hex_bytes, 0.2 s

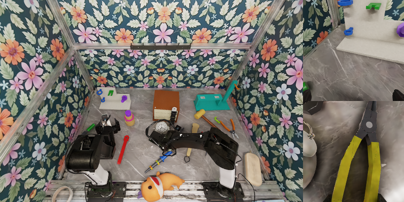R 116 866 379, 23 84 49, 83 9 -54, 47. L -291 798 485, -32 25 92, 95 6 31, 93. Camera 889, 0 77 64, 100 1 0

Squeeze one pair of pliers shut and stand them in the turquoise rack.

7F881180F7F780E7F8F44800800800800800800000
